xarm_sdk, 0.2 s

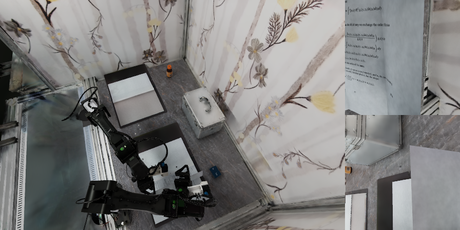R 364 -339 151, 60 62 -50, -5 -60 -80, 95. L 187 -333 136, 14 -69 -71, -3 -72 69, 45. Camera 229 -466 1012, 20 46 -86, 92 -40 0
right.set_servo_cartesian([364.4, -338.9, 151.4, -122.1, -19.1, -32.2])
right.set_gripper_position(845)
left.set_servo_cartesian([186.5, -333.4, 135.5, 135.7, -7.1, 4.4])
left.set_gripper_position(396)

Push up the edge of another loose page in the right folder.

right.set_servo_cartesian([364.4, -338.9, 151.3, -122.1, -19.1, -32.2])
right.set_gripper_position(848)
left.set_servo_cartesian([185.8, -335.9, 122.3, 135.2, -6.8, 4.9])
left.set_gripper_position(77)
